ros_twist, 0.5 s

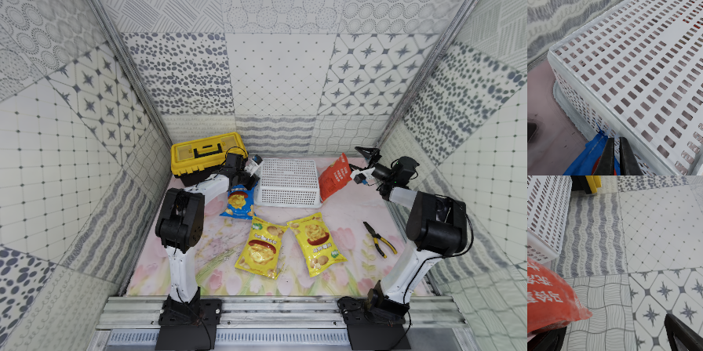R 521 -325 225, 71 71 0, 6 -6 100, 91. L 506 91 100, 49 -57 -66, -76 -65 0, 8. Camera -41 61 799, 63 0 -78, 0 -100 0

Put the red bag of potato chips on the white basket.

right_twist: {linear: {x: 0.000, y: 0.001, z: 0.000}, angular: {x: 0.00, y: -0.01, z: 0.00}}
right_gripper: {position: 0.091}
left_twist: {linear: {x: 0.000, y: 0.000, z: 0.000}, angular: {x: 0.00, y: 0.00, z: 0.00}}
left_gripper: {position: 0.008}
